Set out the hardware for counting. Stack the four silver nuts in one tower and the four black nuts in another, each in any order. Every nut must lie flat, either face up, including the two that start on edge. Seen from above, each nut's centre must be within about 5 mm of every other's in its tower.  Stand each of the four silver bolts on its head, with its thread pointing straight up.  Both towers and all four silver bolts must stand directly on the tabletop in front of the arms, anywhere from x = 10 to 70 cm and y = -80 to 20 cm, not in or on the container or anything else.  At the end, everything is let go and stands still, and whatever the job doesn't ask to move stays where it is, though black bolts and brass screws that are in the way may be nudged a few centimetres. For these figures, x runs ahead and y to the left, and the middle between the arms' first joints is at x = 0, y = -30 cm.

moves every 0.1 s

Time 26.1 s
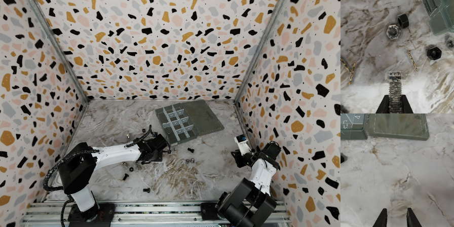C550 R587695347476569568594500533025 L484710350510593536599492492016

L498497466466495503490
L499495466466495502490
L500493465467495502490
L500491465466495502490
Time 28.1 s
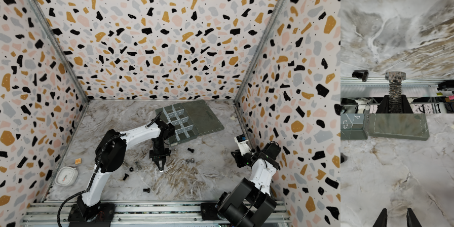C550 R587695347476569568594500533025 L492707330509585448599498513015

L495485484489498501490
L495486485490498502490
L495487486490498502490
L495488487491498502490
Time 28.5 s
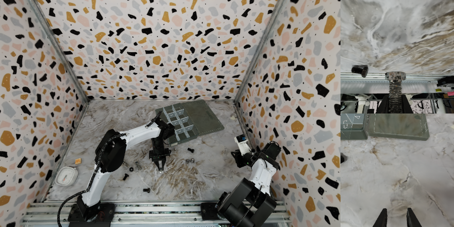C550 R587695347476569568594500533025 L492706329509583445599498513015

L495490490493499502490
L495494492495499502490
L496497495497500502490
L498499497
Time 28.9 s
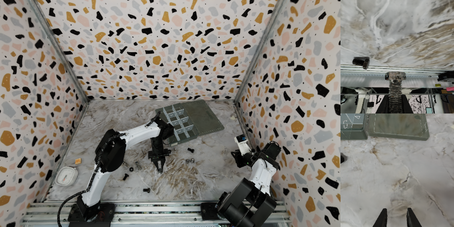C550 R587695347476569568594500533025 L491703326509580440599500515015

hold
hold
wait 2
L500511501
L501518501
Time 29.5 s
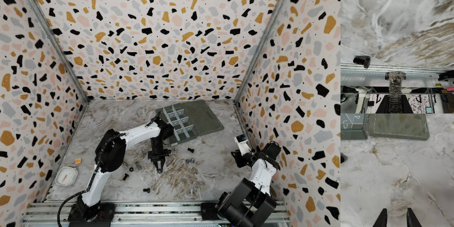C550 R587695347476569568594500533025 L490703326509579440599500515016

L501524501
L500521501
L501520501
L501517502
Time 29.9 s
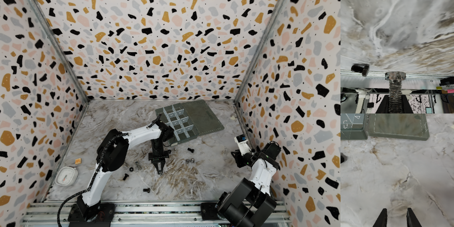C550 R587695347476569568594500533025 L491708326508579439599501515016

L501517501
L500517501
L500517501
L500516500
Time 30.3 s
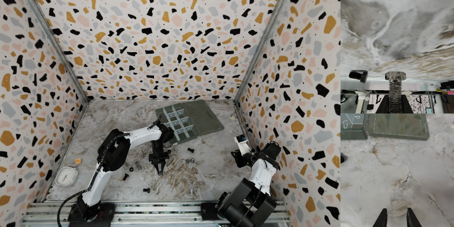C550 R587695347476569568594500533025 L491712326508579440599501515016

L500516500
L500513500
L500510500
L500508500
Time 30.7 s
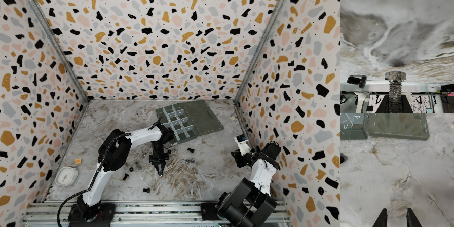C550 R587695347476569568594500533025 L491714326509579440599500515016

L499507500
L499506499
L499506499
L499505499
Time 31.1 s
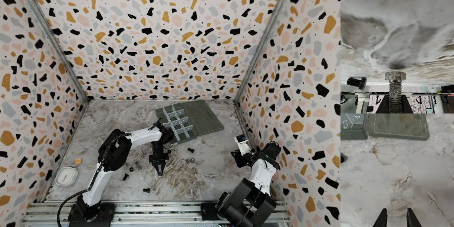C550 R587695347476569568594500533025 L491715326509579440599500515016

L500503500
L500502500
hold
hold
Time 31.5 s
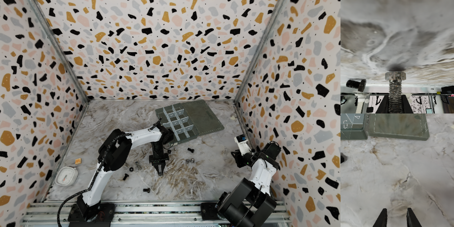C550 R587695347476569568594500533025 L491715326509580440599500515016

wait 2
L499500500500500500519
L499500500500500500519
L499500500500500500516
hold
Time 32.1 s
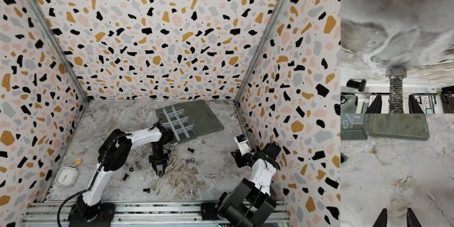C550 R587695347476569568594500533025 L491715326509579440599500515033

hold
hold
L500493500501506499500
L500486501501513498500
L499483501502519498500
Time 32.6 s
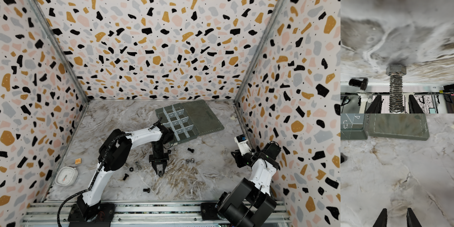C550 R587695347476569568594500533025 L491714327507580440600498510033

L497483501502524498500
L492487497503527497500
L489489497505528496500
L487490498507528495500
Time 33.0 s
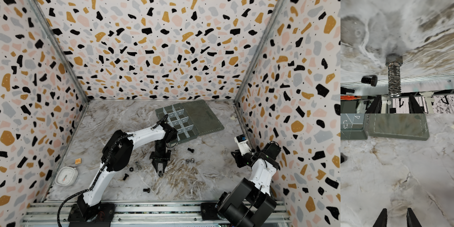C550 R587695347476569568594500533025 L490711327497582442599493486033

L488490502509529493500
L488489504510529492500
L487487504510529492500
L487486505510529493500
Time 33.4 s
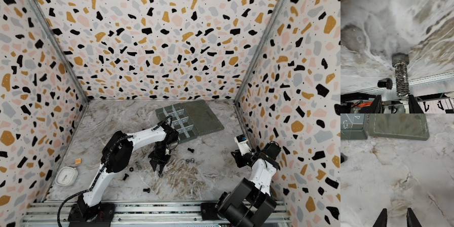C550 R587695347476569568594500533025 L487711327489585448593490464033

L487487506509529493500
L488489506508530494500
L487490505508530496500
L487490506507530497500
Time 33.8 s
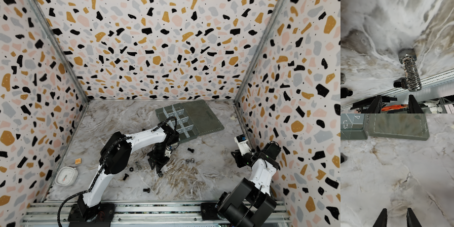C550 R587695347476569568594500533025 L483711328480588457577488438033

L487490506506529498500
L487490507505529498500
L486489506504529500500
L485489505503530501500
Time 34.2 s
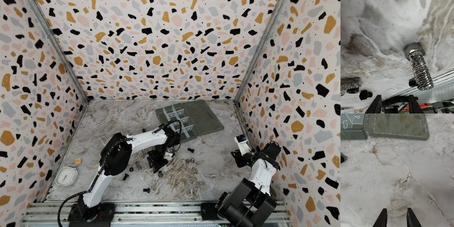C550 R587695347476569568594500533025 L480711330470589466559489420033

L486488505503530501500
L485489505502530502500
L485489506501530503500
L486488506501530501500
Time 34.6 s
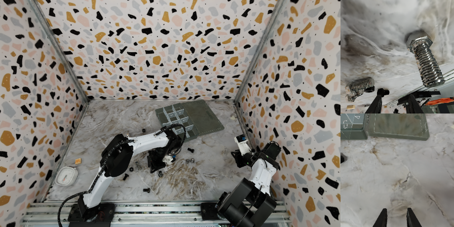C550 R587695347476569568594500533025 L477712330460588474536488407033

L486489506502529500500
L486489506503529498500
L490490509504530496500
L493491511505530494500
